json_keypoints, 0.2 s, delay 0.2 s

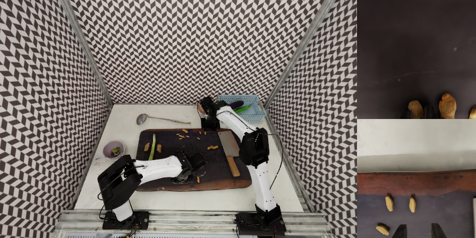R 459 -101 84, 19 1 -98, 1 -100 0, 26. L 182 56 47, 17 1 -99, 4 -100 0, 13. Camera -101 74 865, 63 0 -77, 1 -100 1
{"right": {"points": [436.4, -101.8, 202.3, 458.5, -78.0, 84.5, 459.0, -124.1, 84.3]}, "left": {"points": [161.7, 55.6, 165.6, 182.3, 39.6, 47.3, 181.0, 72.9, 47.2]}}

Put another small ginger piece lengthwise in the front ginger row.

{"right": {"points": [439.7, -94.5, 198.2, 460.5, -71.1, 80.0, 461.4, -117.4, 80.1]}, "left": {"points": [161.8, 54.9, 165.3, 185.0, 46.0, 47.5, 184.2, 66.0, 47.5]}}
